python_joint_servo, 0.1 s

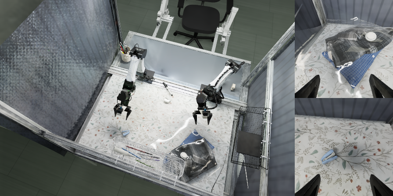R joints -2 92 52 4 0 -5, 450 -311 129, 81 0 -59, 4 -100 6, 83. L joints -28 60 30 -2 -41 -17, 317 264 160, 86 29 -42, 28 -96 -8, 79. Camera 866 33 1448, -43 -14 -89, -32 95 0
right.servo_j([-0.034, 1.604, 0.909, 0.069, -0.008, -0.085])
right.gripper.move(0.083)
left.servo_j([-0.480, 1.054, 0.522, -0.035, -0.719, -0.304])
left.gripper.move(0.079)

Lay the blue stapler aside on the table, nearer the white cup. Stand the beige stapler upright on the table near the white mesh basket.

right.servo_j([0.000, 1.702, 1.113, -0.204, -0.009, -0.152])
left.servo_j([-0.499, 0.928, 0.418, -0.086, -0.908, -0.429])
left.gripper.move(0.072)
